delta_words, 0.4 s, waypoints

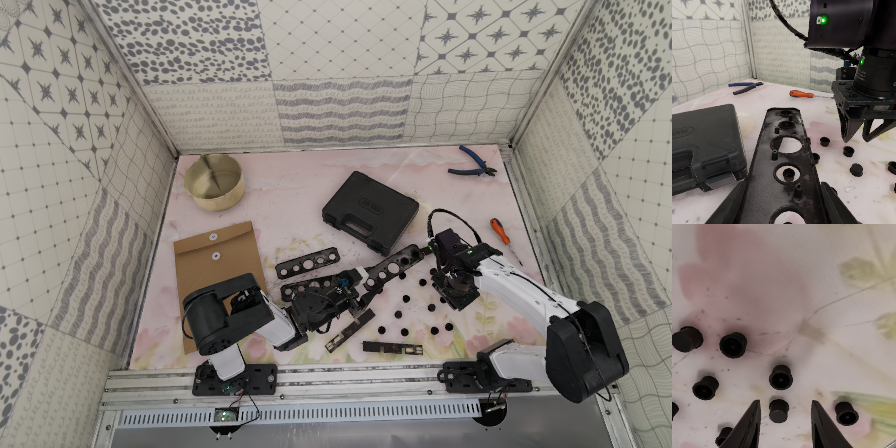R 269 924 327, 6 100 7, 58 2 -82, 35. L 69 851 344, 83 8 56, 56 4 -83, 49. Camera 977, -2 86 51, 100 2 0

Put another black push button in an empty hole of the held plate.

R left 1 down 10 away 3 tipaway 2 tipleft 1 open 1 L left 1 down 1 away 1 ccw 1 close 24
